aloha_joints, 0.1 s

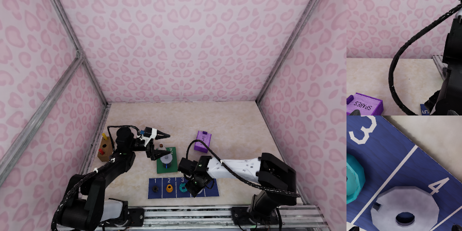R joints 63 97 57 -50 0 23, 126 -56 36, 0 -1 -100, 64 -76 1, 80. L joints -10 76 31 46 79 0, 244 89 256, 1 -100 0, -100 -1 0, 79. Camera -115 61 884, 64 0 -77, -1 -100 -1
[-0.183, 1.330, 0.540, 0.802, 1.384, -0.007, 0.86, 1.098, 1.702, 0.997, -0.873, 0.008, 0.404, 0.87]

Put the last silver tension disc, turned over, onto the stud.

[-0.183, 1.330, 0.540, 0.802, 1.384, -0.007, 0.87, 1.090, 1.714, 0.981, -0.826, 0.010, 0.405, 0.87]
